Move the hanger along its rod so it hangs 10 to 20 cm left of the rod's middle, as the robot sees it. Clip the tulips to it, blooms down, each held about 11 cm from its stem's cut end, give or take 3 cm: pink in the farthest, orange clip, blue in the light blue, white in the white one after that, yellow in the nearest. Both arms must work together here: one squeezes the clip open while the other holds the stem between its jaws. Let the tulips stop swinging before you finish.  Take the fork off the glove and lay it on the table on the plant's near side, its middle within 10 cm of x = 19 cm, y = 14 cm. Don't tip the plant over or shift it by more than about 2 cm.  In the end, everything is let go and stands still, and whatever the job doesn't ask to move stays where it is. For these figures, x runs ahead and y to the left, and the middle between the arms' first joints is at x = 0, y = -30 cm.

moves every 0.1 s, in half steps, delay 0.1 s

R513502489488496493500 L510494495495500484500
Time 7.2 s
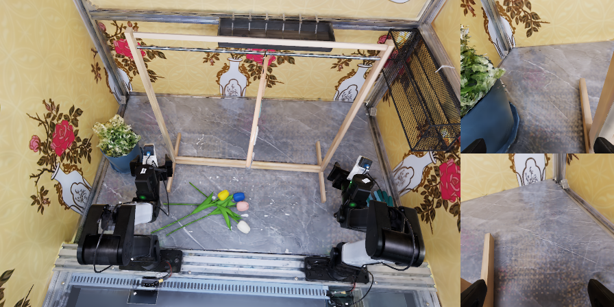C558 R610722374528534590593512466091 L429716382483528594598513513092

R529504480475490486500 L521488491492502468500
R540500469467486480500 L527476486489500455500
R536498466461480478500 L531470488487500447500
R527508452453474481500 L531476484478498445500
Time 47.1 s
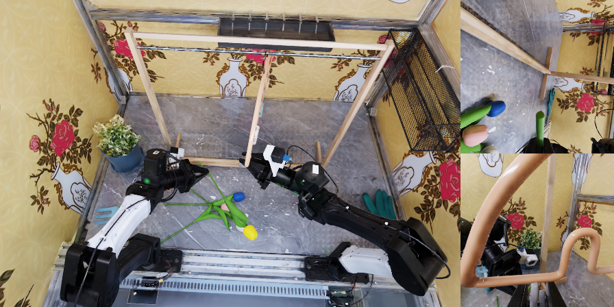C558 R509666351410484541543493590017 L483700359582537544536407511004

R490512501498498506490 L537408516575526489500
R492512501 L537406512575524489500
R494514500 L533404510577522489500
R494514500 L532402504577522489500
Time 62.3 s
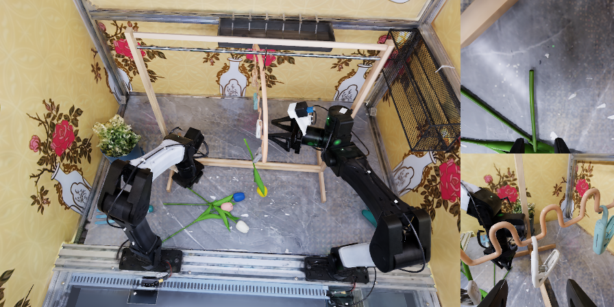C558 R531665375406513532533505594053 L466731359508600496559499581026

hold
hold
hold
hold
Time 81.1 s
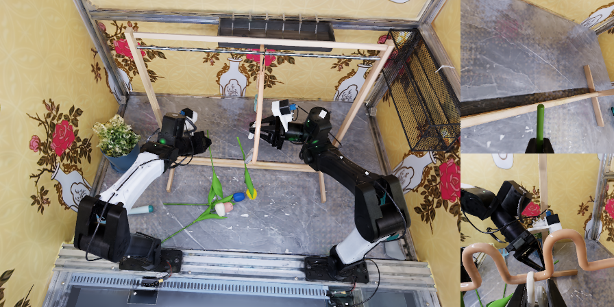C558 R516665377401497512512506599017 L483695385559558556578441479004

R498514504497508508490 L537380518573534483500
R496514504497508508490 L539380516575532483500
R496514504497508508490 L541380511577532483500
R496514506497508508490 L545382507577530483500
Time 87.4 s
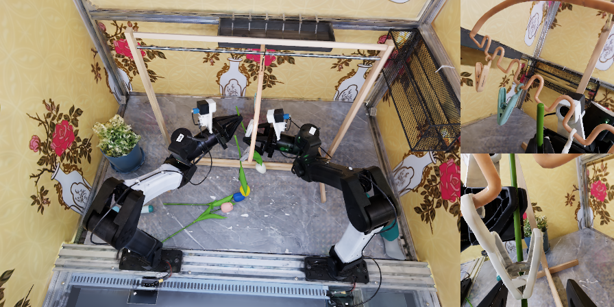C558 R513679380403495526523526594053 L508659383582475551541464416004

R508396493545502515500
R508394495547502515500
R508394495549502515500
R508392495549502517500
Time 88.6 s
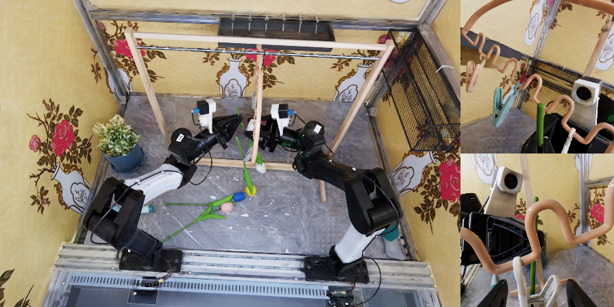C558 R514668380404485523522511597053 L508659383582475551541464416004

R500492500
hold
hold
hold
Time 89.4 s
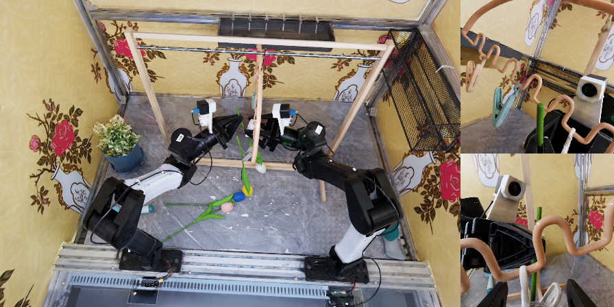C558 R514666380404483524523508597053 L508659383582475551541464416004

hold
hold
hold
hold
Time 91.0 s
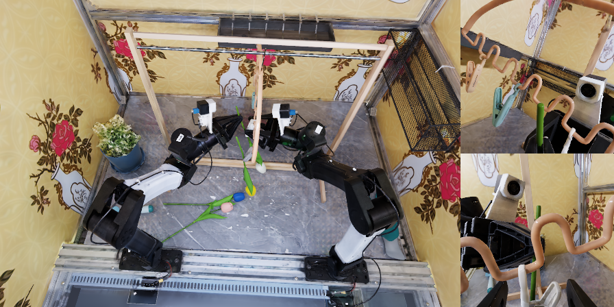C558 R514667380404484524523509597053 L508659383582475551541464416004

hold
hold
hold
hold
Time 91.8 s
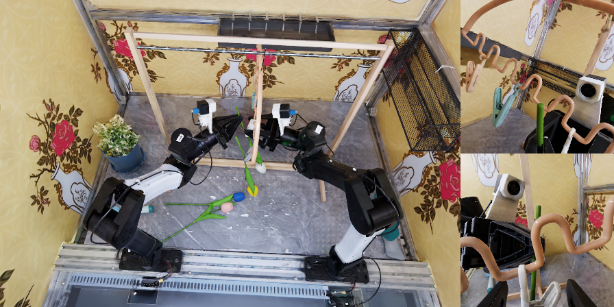C558 R514667380404484524523509597053 L508659383582475551541464416004

hold
hold
hold
hold
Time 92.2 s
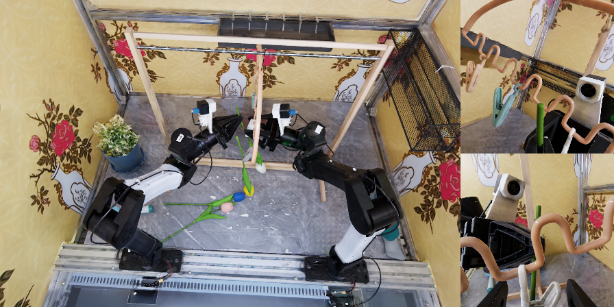C558 R514667380404484524523509597053 L508659383582475551541464416004

hold
hold
hold
hold
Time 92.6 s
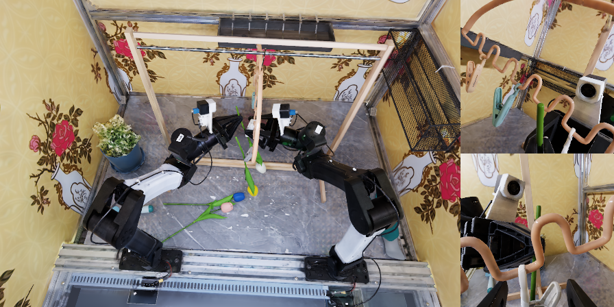C558 R514667380404484524523509597053 L508659383582475551541464416004

hold
hold
hold
hold
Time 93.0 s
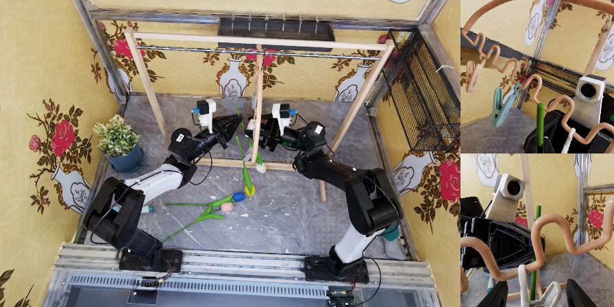C558 R514667380404484524523509597053 L508659383582475551541464416004

hold
hold
hold
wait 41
R530506498499498492500 L500500500500500500514
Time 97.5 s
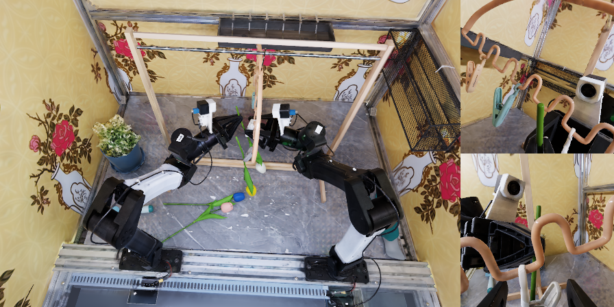C558 R514667380404484524523509597053 L508659383582475551541464416004

R560512498497498486500 L500500500500500500506
R572514495495498482500
R576528499492504476500 L500500500500500500513
R568544504490508473500 L500500500500500500516
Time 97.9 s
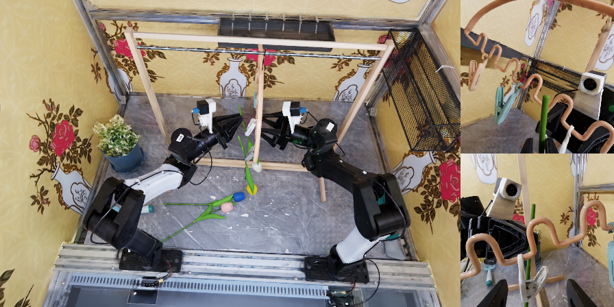C558 R525665380404489526525506597053 L508659383582475551541464416017

R547556519490518471500 L475510486496500500509
R528562532490526473500 L452522471494500500500
R510556529491522479500 L452522467494500500500
R507548542494526474500 L460526471482502501500
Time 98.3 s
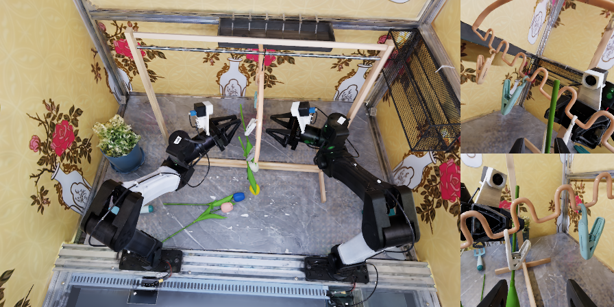C558 R531669383406499534534505594053 L505662382581477553543462418025

R505536550500528470500 L476532475468504500500
R500516562508522461500 L481554481454502501500
R499506570511516457500 L483570485444500502500
R490496567512496463500 L483580489438498504500
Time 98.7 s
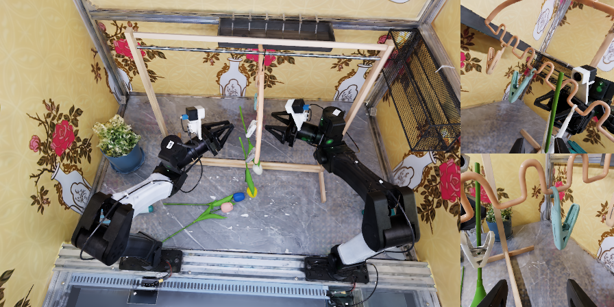C558 R532670390411510545545497589053 L500664379581482556542452423025

R484504559508480469500 L481584491436496504500
R481508543505466480500 L479584491436492502500
R482500527505456488500 L477588489434490502500
R485490515510452497500 L475588488434488502500
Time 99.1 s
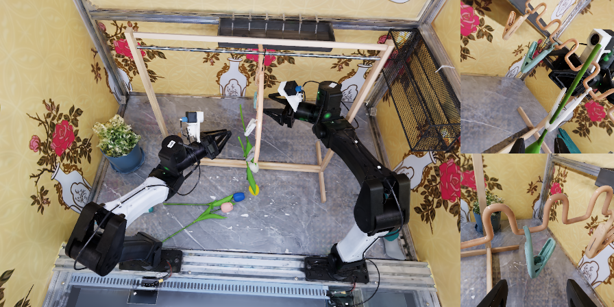C558 R529663400410517541538481591053 L499673377580498560543433440025

R485480511512452501500 L473588484436488504500
R488496501506464504500 L471586480436486504500
R492510495498476502500 L471586478436484504500
R497524490494486500500 L468584476438482504500
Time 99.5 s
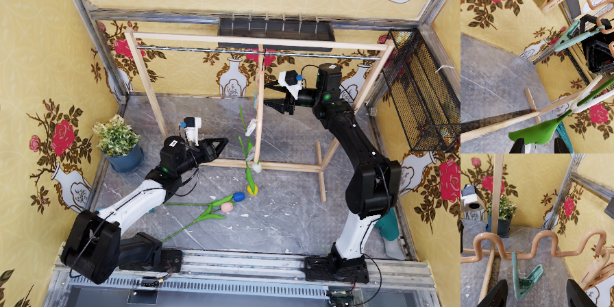C558 R527658403404514525521473594053 L496683376577516562547419463025

R500524498492490501500 L466582474438480504500
R500522502492494501500 L464578472440478504500
R500522504492494501500 L462574470442478506500
R500520506494496498500 L460568469444476506500
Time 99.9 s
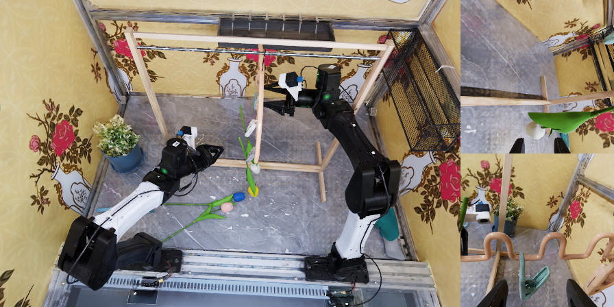C558 R527659402403514520516474595053 L491695372569537562551414496025

R500512504 L460564469444474506500
L456556471446472505500
L454552473448470505500
L450552471450468507500
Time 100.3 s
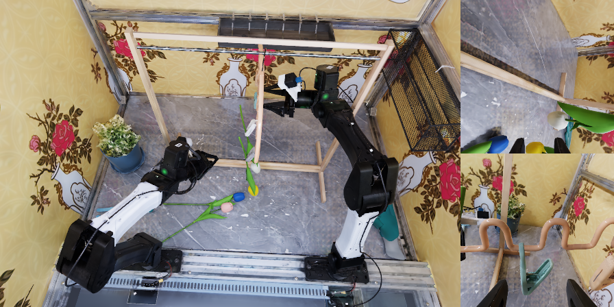C558 R527661403403515519515476596053 L487703369562553558552417521025

R500496500 L448552469450468507500
L446550467450466507500
L444548468450466509500
L444550466451464511500
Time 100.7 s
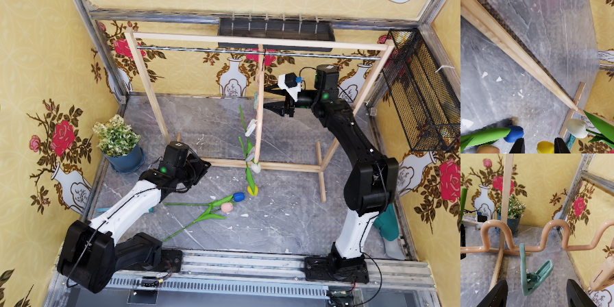C558 R527661403403515519515476596053 L479710366550569552549428549025

L442554464451464511500
L439556460451462513500
L437554458451460513500
L439548456453460515500
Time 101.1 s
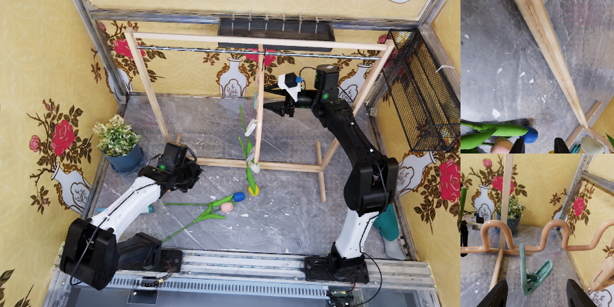C558 R527661403403515519515476596053 L473716363539580545542440568025

L437546454453460515500
L437546450453460517500
L435544448453458517500
L434542444453458519500
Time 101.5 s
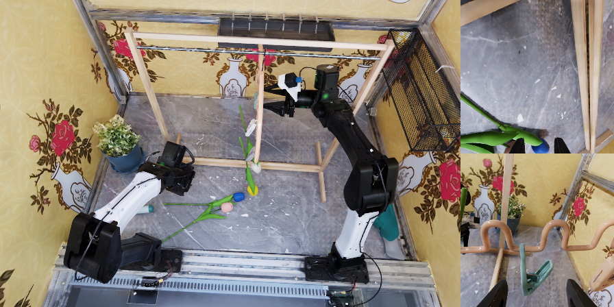C558 R527661403403515519515476596053 L464723358525591533529460587025

L434538442453458519500
L449528451465470516500
L453522451467472516500
L457520451469474516500
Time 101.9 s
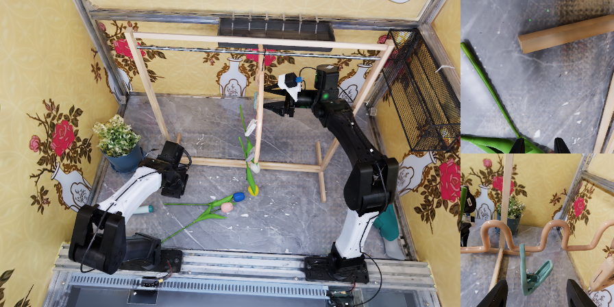C558 R527661403403515519515476596053 L458727355515596523517474595025

L455520453469474516500
L463516456473480514500
L467512458475482512500
L469510460477484512500
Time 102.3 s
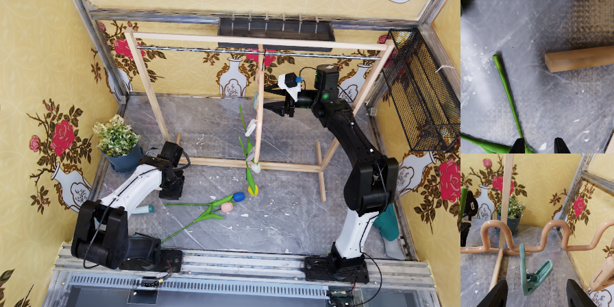C558 R527661403403515519515476596053 L454729352509598516509483598025

L469510460477484512500
L469510458477484512500
L469508458477486512500
L469508458477486512500
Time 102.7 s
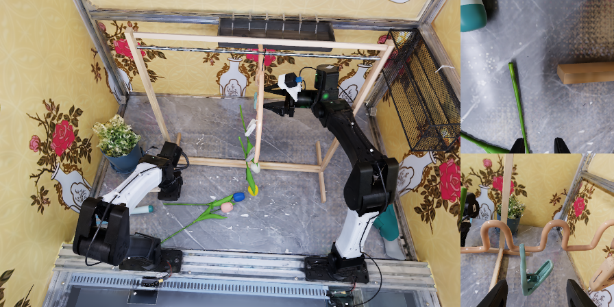C558 R527661403403515519515476596053 L452730350505599512503488599025

L473508460479488509500
L480506463480490507500
L482504465482494507500
L484502467484496507500
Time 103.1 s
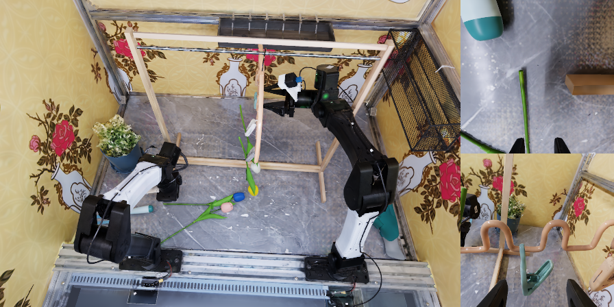C558 R527661403403515519515476596053 L450731349503600508499492600025

L486500469486496507500
L486500469486496505500
L486500469486496505500
L488500473486498505500
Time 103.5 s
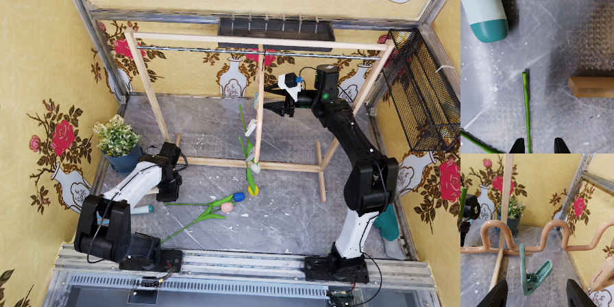C558 R527661403403515519515476596053 L449731348502600507498493600025

L491500479490498505500
L495500484494498502500
L497502490
L500502496
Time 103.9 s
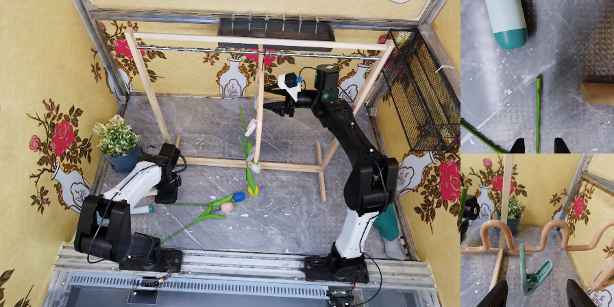C558 R527661403403515519515476596053 L448731345500600502497498600025

hold
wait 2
R496500500500494502500 L502530502499504492500
R492502503500490502500 L504552504501506484500
R490504503500486502500 L506564504501508480500
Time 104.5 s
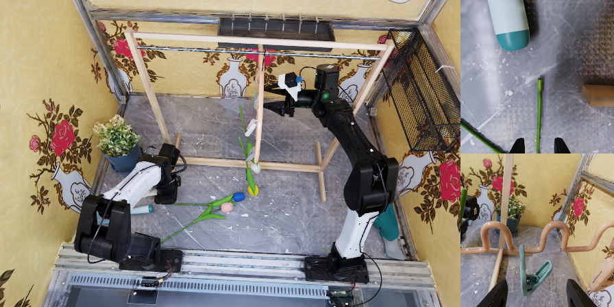C558 R527660403403514519515475596053 L448732345500600502496498600025

R486516501498482500500 L512558507501510484500
R484526497494476500500 L517546515505510488500
R476528496492476501500 L517536515507510490500
R471526492492476501500 L513528511505508492500
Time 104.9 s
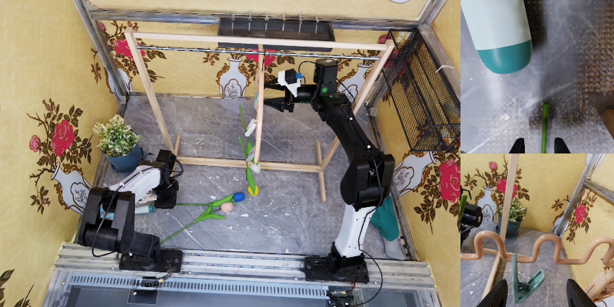C558 R526658405402513513509471595053 L447741345505600500496500600025

R475526490490480501500 L510518507504506494500
R473522486490484501500 L510514505502506494500
R471522484490488501500 L508514501502504494500
R469520488490490501500 L508514497500504494500
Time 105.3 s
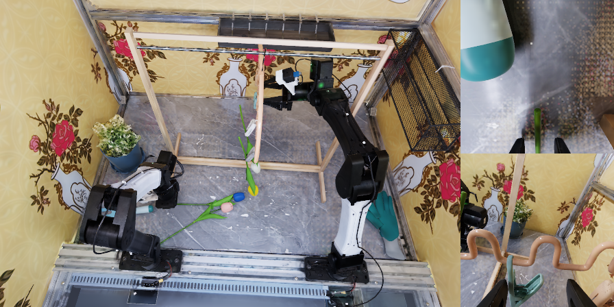C558 R523659405401513507503471596053 L448743346506600503497498600026

R469520490492492501500 L508514497500504496500
R474520494492494501500 L508512497498506496500
R480518497492496501500 L506512498498504496500
R486520499492496501500 L506512496498504496500
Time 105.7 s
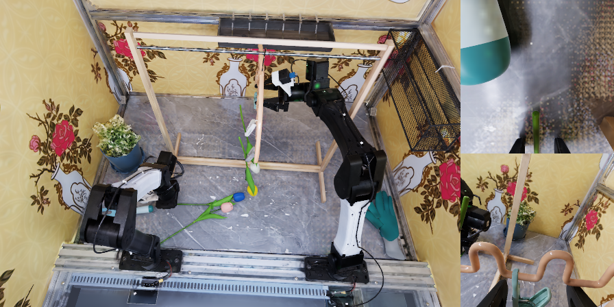C558 R521659404401513505501471596053 L448744346506600502497498600026

R488522501490498499500 L508510497500506496495
R488522501490498499500 L506510498500504496495
R488524501490496499500 L506510498500504496493
R490520501492498499500 L506510500500504496493
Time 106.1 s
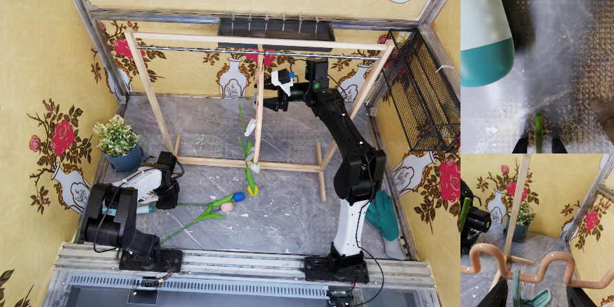C558 R520659404401513505501471596053 L448744346507600502497499600021

R494514498494498498500 L506510500500504496495
R498504496 L504510500
L504510500
L504510500
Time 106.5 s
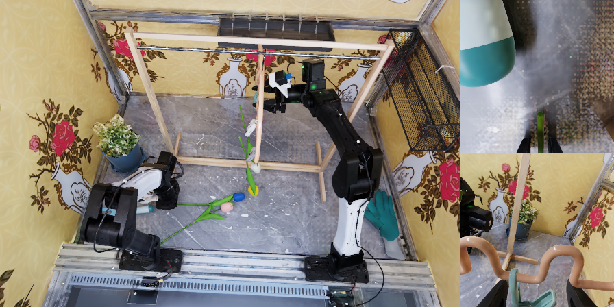C558 R519662404401514504500474597053 L448744346507600501498499600016

L504510500
L504510500500502498495
R500496500 L504510500500502498495
R500496500 L504510500
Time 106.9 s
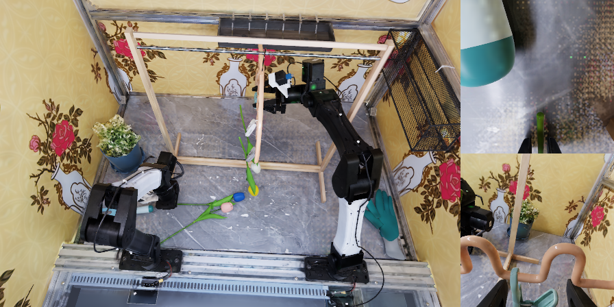C558 R519662404401514503500475597053 L448744346507600501498499600013

L504508500
L504508500
L504508500
L502508500
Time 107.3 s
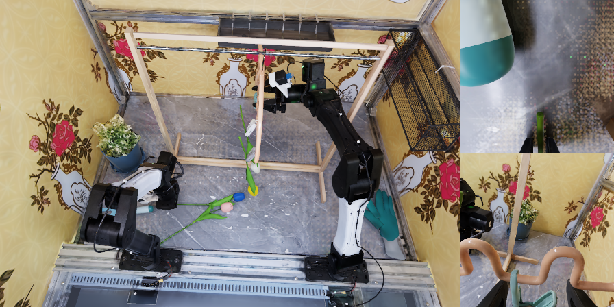C558 R519661404401514503500475597053 L448744346507600501499499600012

L502506500
L502506500500502498495
L502506500500502498495
L502506500500502498495
L502502498
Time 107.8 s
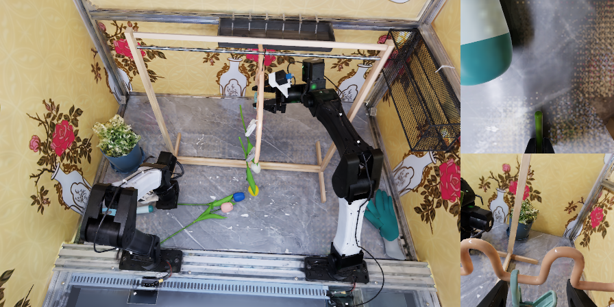C558 R519661404401514503500474597053 L448744346508600501499499600005

hold
hold
L500502500500500500506
hold
R498502496498500502471 L500472500
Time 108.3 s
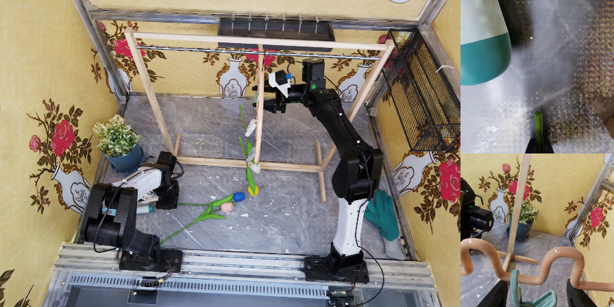C558 R519661404401514503500474597053 L448744346508600501499499600004

R497502492500500502471 L502442498
R497504492500500500485 L502436500
R499506488496502498472 L509416511510510497500
R503506488498504498473 L515412511516522497500
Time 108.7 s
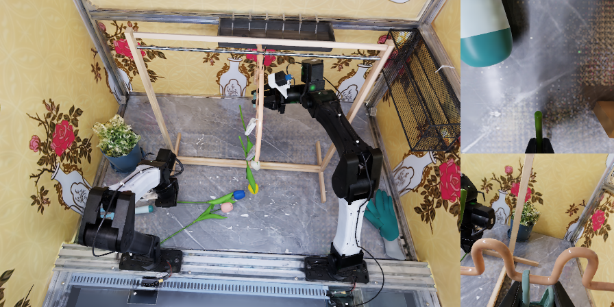C558 R518661403401512502498473596022 L449739347508600503500497600004

R503508488496504498482 L521418515520534499500
R503506492498504498483 L527428518526540498500
R502510498500504498483 L529438522528544498500
R502514498 L530440526530546498500
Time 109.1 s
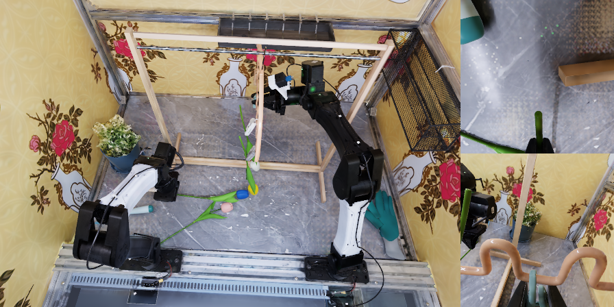C558 R518662402401512501498474597017 L451729350510599512514487598004

R502518498 L532436532534546498500
R502522500500506498490 L535432538538548498500
R502522502500508500490 L537428540542548497500
R502520504500508500490 L539424544544546499500
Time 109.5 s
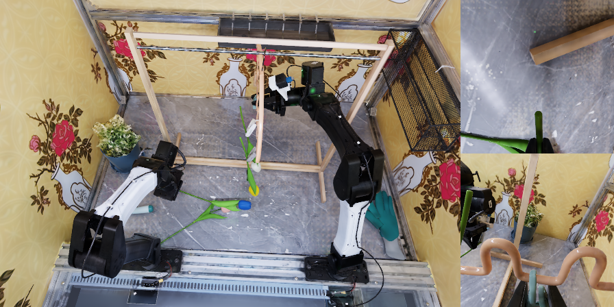C558 R518662401401511500497475597017 L455724353515596523537473589004

R503520508502510502490 L539420544544546499500
R503520512502510504490 L541418545546546499500
R503520510502510504490 L539416546548544499500
R501518512502510504490 L541412543548544499500
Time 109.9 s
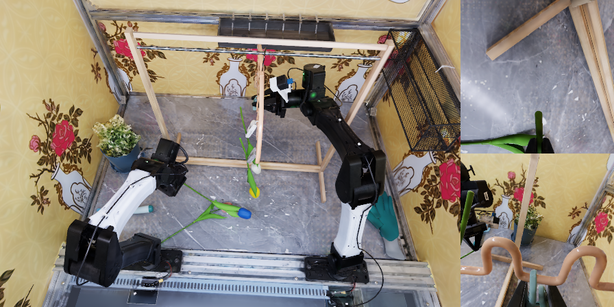C558 R519662400400508501499475597017 L459718357520592533553462576004

R501520512502510506490 L543408543550544499500
R503520512502512506490 L543404545552544501500
R503520512502512506490 L543402545554544501500
R503520512500512506490 L543398545556542500500
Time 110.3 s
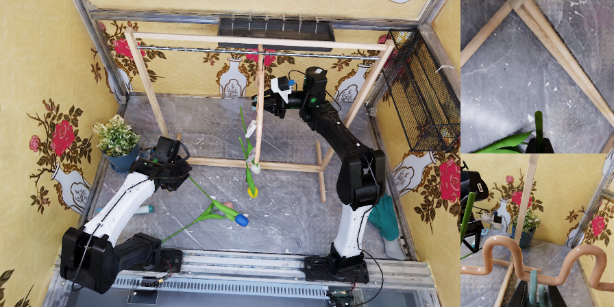C558 R519662400400505502501474597017 L464710361527586544567451556004

R503520512500512506490 L543394545558540500500
R503520510500512506490 L545390547558540500500
R503520510500510506490 L543384549560538502500
R503520510498510506490 L541380551562538502500
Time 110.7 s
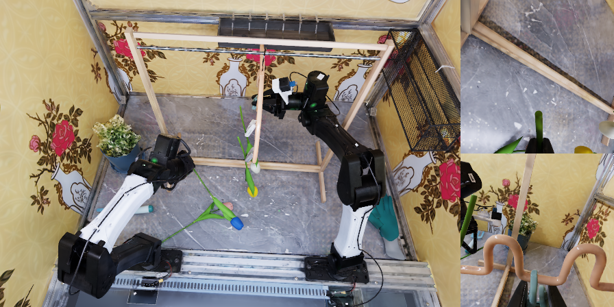C558 R519662401400500505505473596017 L469702366535576555577444529004

R503520508498510506490 L539378552564536502500
R503520508498510506490 L540376554566534502500
R501520508499508508490 L536372556568532504500
R500520506499508508490 L534368560570530503500
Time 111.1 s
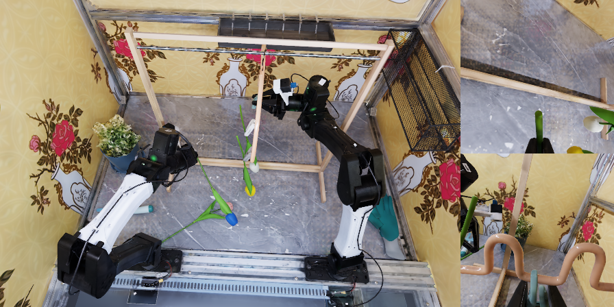C558 R519662401400497507508472596017 L472694372541566563582443507004

R500520506499508508490 L534370564570528503500
R500518506499508508490 L534374566570528505500
R500518506499506508490 L532376568572524503500
R498518506499506508490 L531370570574522503500
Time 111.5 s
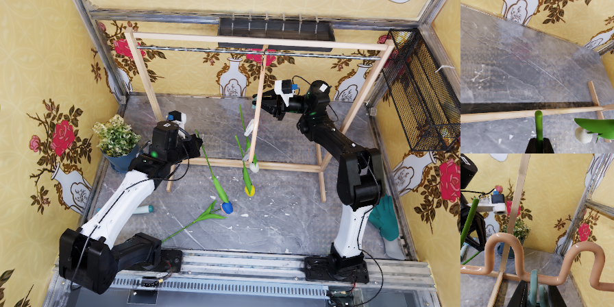C558 R519661401401494509511472595017 L476685380548552571583448482004

R498516506499506508490 L537366570578522497500
R500516506497506508490 L541362570578522493500
R500514506497506510490 L546358567577522485500
R500514506499508510490 L552356561577522481500
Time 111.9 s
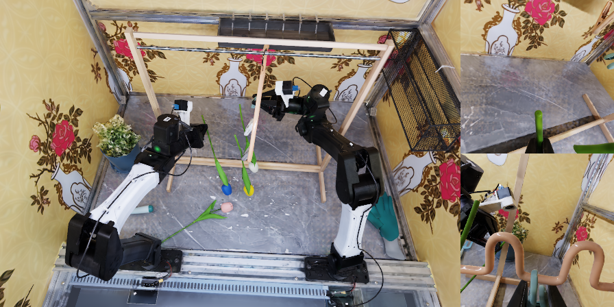C558 R519661401401489511513472595017 L482678391555532577581457460004

R500512506499508510490 L556356555576524473500
R500512506499508510490 L559354548576526469500
R500512506497506508490 L565362538574528465500
R500512504496504506490 L564368528570528463500
